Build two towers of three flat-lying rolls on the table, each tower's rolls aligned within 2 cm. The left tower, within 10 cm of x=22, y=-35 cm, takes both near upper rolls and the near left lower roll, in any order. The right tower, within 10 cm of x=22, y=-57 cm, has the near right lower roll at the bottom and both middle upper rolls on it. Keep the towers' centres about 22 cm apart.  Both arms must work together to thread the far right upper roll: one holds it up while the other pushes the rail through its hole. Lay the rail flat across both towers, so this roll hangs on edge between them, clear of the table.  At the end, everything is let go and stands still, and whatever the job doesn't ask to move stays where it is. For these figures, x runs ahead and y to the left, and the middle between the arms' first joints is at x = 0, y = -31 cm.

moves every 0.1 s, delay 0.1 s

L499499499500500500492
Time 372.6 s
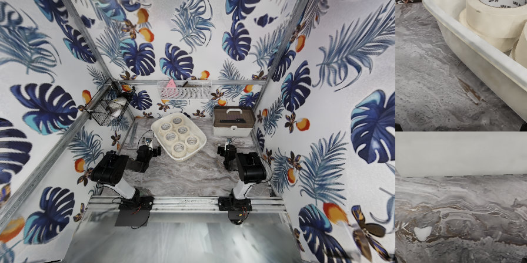C550 R555716392507547588600501492094 L412713391499544590600505499093

L498499499500500500492
L496495497499500500474
L495492495499501500479
L495476495494502501477
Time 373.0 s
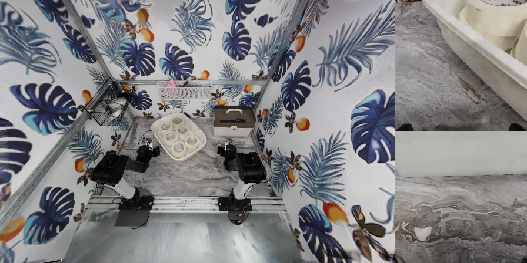C550 R555716392507547588600501492094 L412713391499545589600505499070

L495462495490504502487
L499447497483506503486
L501444496476508504493
L514467487468509505493
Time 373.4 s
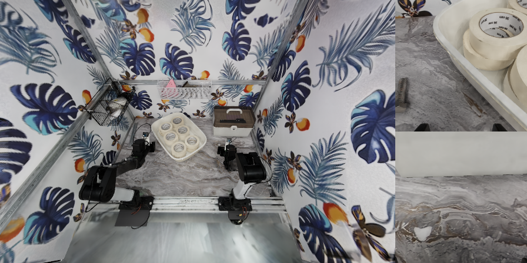C550 R555716392507547588600501492094 L411696393500547588600506497047

L525492476462510505500
L536518468462509505500
L542529468464508505500
L540530471469505505500
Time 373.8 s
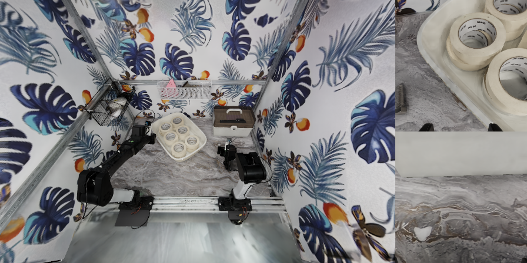C550 R555716392507547588600501492094 L420685393506567574599507485042

L536522476474502505500
L534513481478501504500
L534508484480501504500
L534508485481501504500
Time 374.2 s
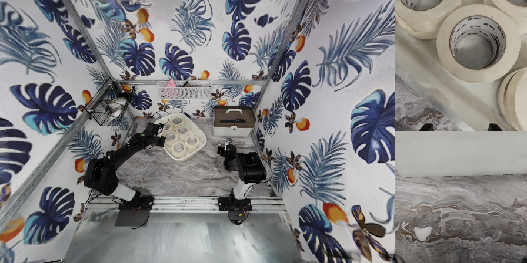C550 R555716392507547588600501492094 L435692388509584553597506475042

L535508484480501505500
L534509483480501505500
L534508483480501505500
L534509482480501505500
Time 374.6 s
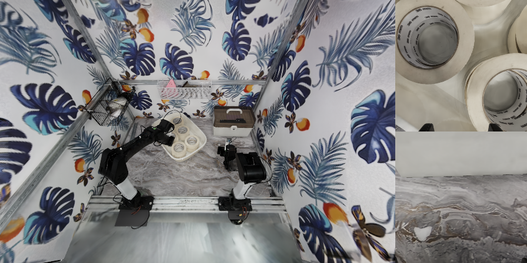C550 R555716392507547588600501492094 L450694386508592538595504469042

L534508481479501505500
L521507482484500504500
L517506481484500504500
L515505480485500504500
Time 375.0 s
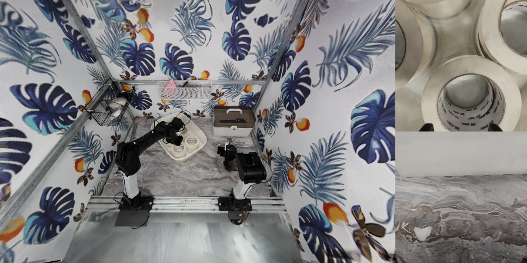C550 R555716392507547588600501492094 L462696384506597524594503465042

L519503485486501503500
L517505485486501503500
L513505483487501503500
L507504485489500503500
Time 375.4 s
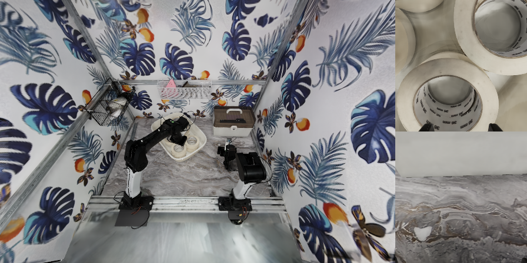C550 R555716392507547588600501492094 L470697384505599515593501463042

L504503485490500503500
L504502487491500503500
L505502488492500503500
L506503488492500503500
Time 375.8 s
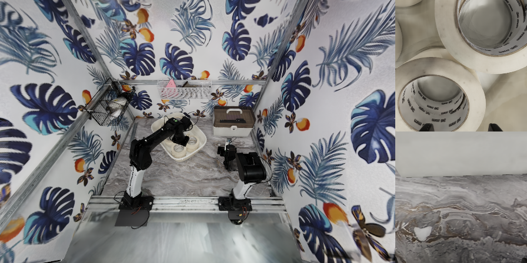C550 R555716392507547588600501492094 L472697383504599510593500462042

L505503488491500503500
L503503489492500503500
L499502489493499503500
L496502488494499503500
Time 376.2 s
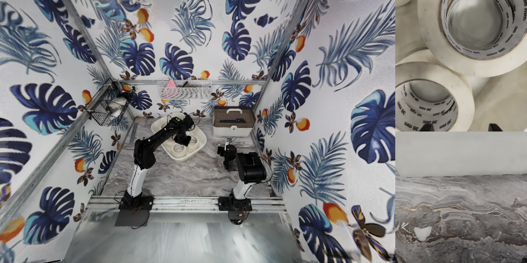C550 R555716392507547588600501492094 L475698382504600507592499462042

L497501489495499502500
L498501491496499502500
L498501491496500502500
L498501493497500502500
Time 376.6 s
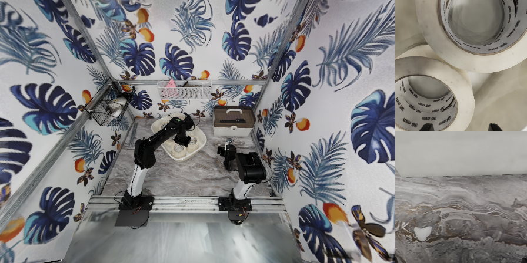C550 R555716392507547588600501492094 L474698381503600505593499462042

L498501496
L499501498
hold
hold
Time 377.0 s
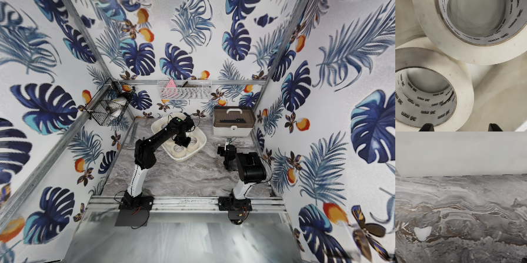C550 R555716392507547588600501492094 L474698379501600502593500462042

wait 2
L501513500498500501500
L502523499497500502500
L502529498496500503500
L501531498497500502500
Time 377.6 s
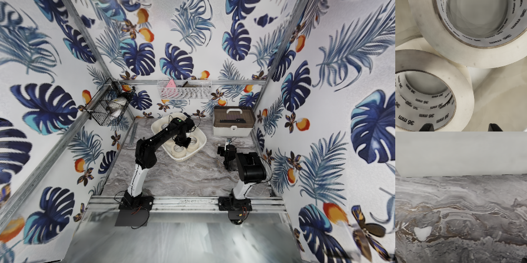C550 R555716392507547588600501492094 L474701379500600501593500462042

L501527499
L501521500
L502516502
L502512502
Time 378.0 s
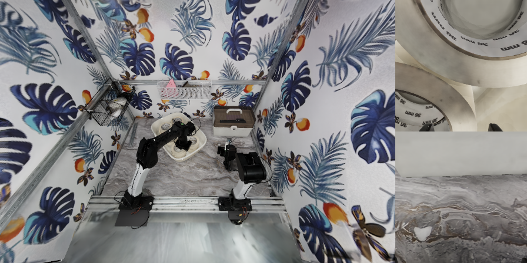C550 R555716392507547588600501492094 L474709378498600498593501462042

L501511502
L500510501
L500511500
L499511500
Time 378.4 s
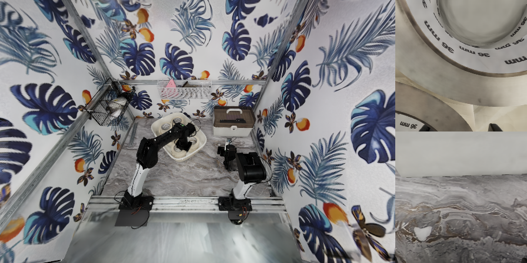C550 R555716392507547588600501492094 L474712379499600498593501462042

L500509500
L500506500
L499504500
L499503499
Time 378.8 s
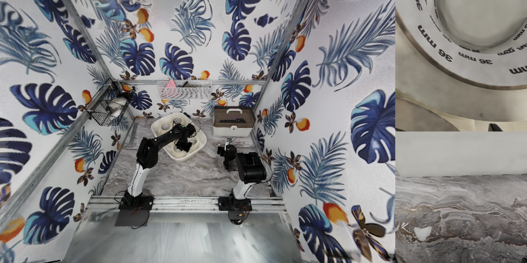C550 R555716392507547588600501492094 L474714379499600499593500462042

L498503498
L499502499
hold
L500498500
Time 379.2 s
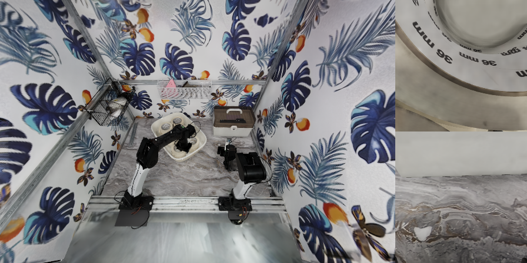C550 R555716392507547588600501492094 L474715379499600498593501462042

L500498500
L499498500
L500497500
L500497500
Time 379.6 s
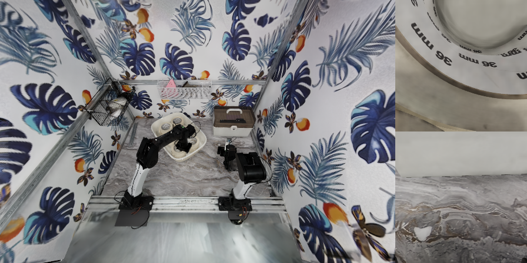C550 R555716392507547588600501492094 L474715379499600498593501462042

L500497500
L500497500
L500497500
L500497500
L500497500
L500498500
L500497500
L500497500
L500498500
L500498500
L500498500
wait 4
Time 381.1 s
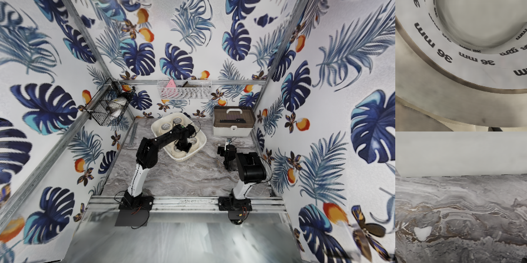C550 R555716392507547588600501492094 L474715379499600499593500462042

L500500500500500500460
L500500500500500500460
L500500500500500500477
L499500500500500500477
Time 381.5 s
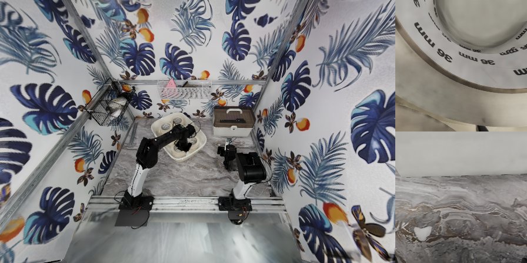C550 R555716392507547588600501492094 L474715379499600499593500462023

L499500500500500500477
L498492499
L496484498
L493464496
L491444495
L495427497507500495490
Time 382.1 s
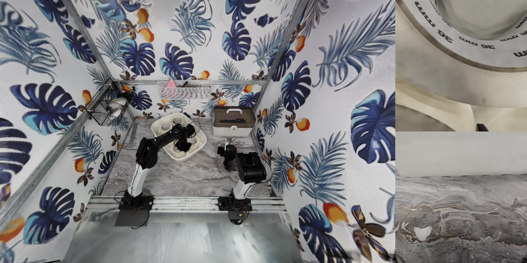C550 R555716392507547588600501492094 L474711377499600496593500462023

L496421495511501492490
L505434482510501492490
L515448474508500493490
L524471468504500495490
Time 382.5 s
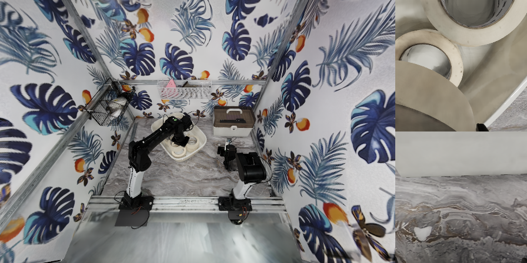C550 R555716392507547588600501492094 L473689375507599507592496462023

L530485465502500497490
L529492467501498497490
L518496479500497498490
L517495481501496498490
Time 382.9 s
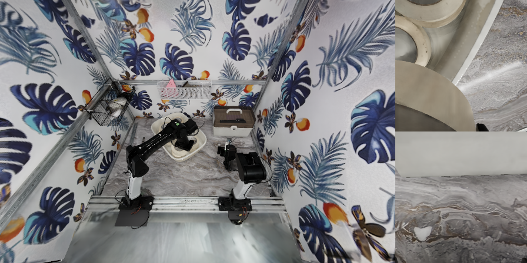C550 R555716392507547588600501492094 L483683362511599508591493459023

L521493478501497497490
L524491472501497496490
L520491478501498497490
L521491477501497497490
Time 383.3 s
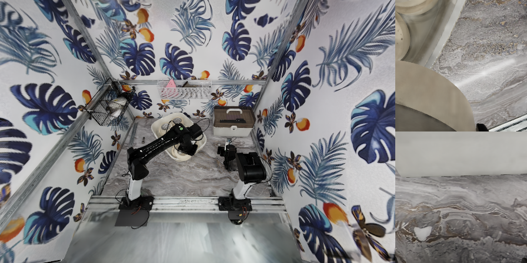C550 R555716392507547588600501492094 L489682354513599507591491459023

L522492477501497496490
L526491474501497495490
L527501474500497498490
L526512475499497501490
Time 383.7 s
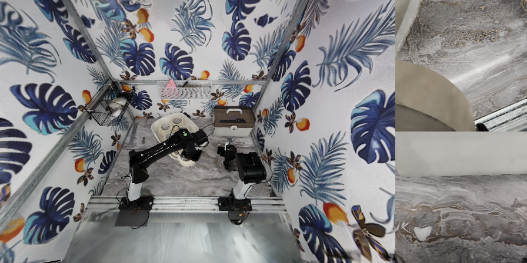C550 R555716392507547588600501492094 L495682344514599506591490460023

L518513488499497502490
L512529499497496506490
L508542505496497510490
L506552506495497513490
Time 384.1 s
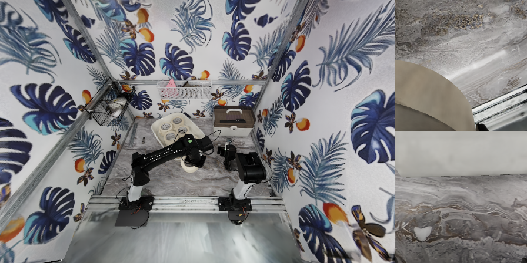C550 R555716392507547588600501492094 L500685337511599503591491460023

L504542506496498510490
L503543505498499508490
L502545505499499505490
L502552505499499505490
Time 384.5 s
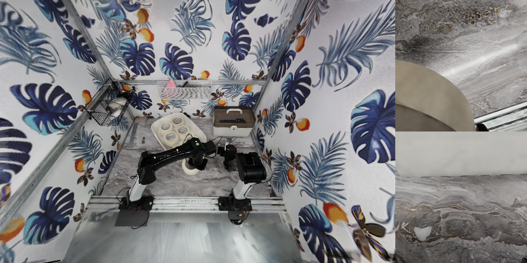C550 R555716392507547588600501492093 L500696337503600499592497461023

L504542506500499503490
L507539507
L507539507
L505541506
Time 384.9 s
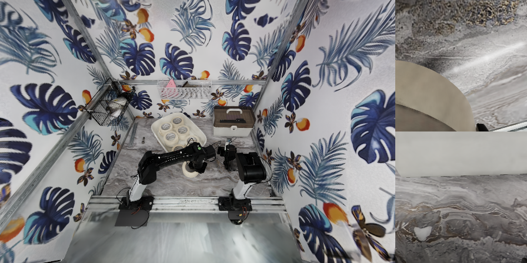C550 R555716392507547588600501492093 L499706336500600498592499461023

L505537506
L506529507
L505527506
L503526505
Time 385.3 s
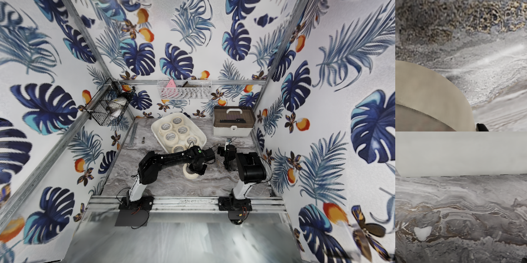C550 R555716392507547588600501492093 L500713337501600498592498461023

L501526504
L500526504500499503490
L500526504500499503490
L500523504500499503490
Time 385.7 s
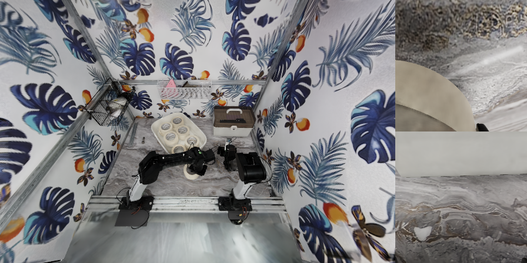C550 R555716392507547588600501492093 L501716337502600499592498461023

L500523503500499503490
L499523503500499503490
L498522503500499504490
L499519503499499504490
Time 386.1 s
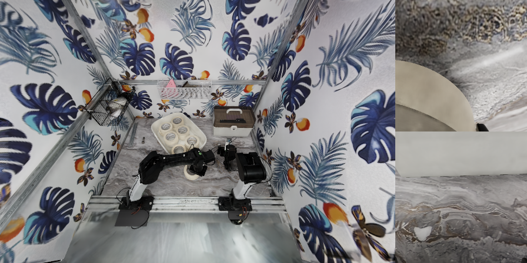C550 R555716392507547588600501492093 L501719337503600499592497461023

L499517503500499504490
L499515503500499503490
L499514504500499503490
L499514503500499503490
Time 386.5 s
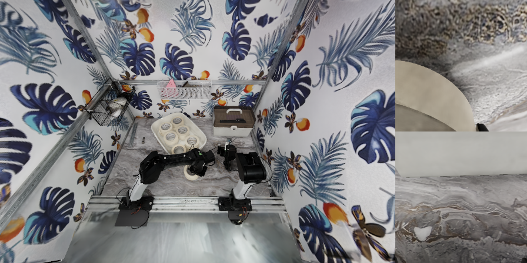C550 R555716392507547588600501492093 L501720337502600499592498461023

L499513503500499503490
L499508503
L500501503
L500498504
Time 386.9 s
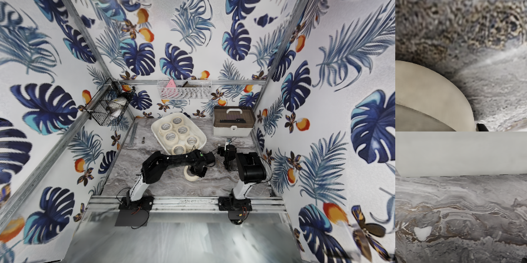C550 R555716392507547588600501492093 L500724337499600498592500462023

L500498503
L500497503
L500497502
L501498502
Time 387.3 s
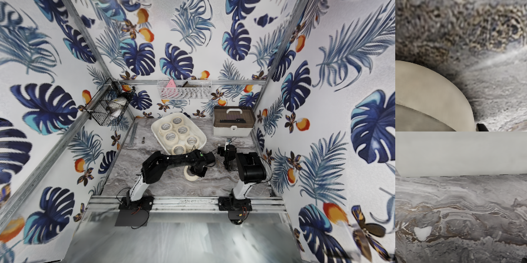C550 R555716392507547588600501492093 L500724337499600499592500462023

L501498501
L501498501
L501498500
hold
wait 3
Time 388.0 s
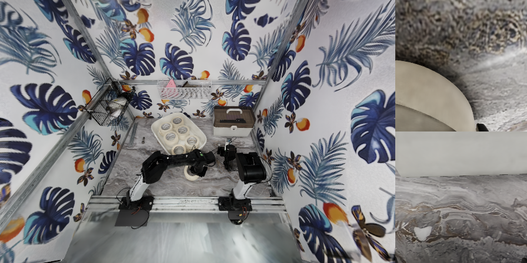C550 R555716392507547588600501492093 L501723338500600499592500462023

hold
L499503500
L499506499
L499506499500501500521
L499506499500501500521
L498506499499500501519
L498506498
L498506498
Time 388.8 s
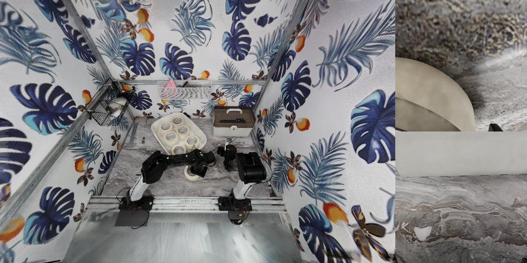C550 R555716392507547588600501492093 L501723338500600499592500462043

L498506498
L498498498
L498490498
L498469498500500501500
L499449499501499500500
L498436502503497499500
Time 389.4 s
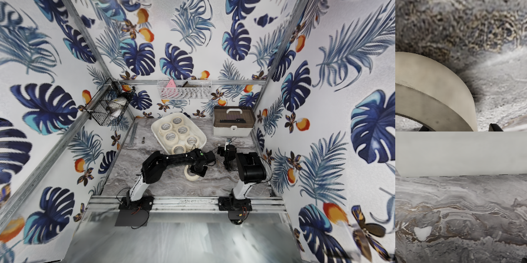C550 R555716392507547588600501492093 L501720338499600499593500462043

L493430504504496499500
L485441514504495499500
L479454525505494499500
L477470526504495500500
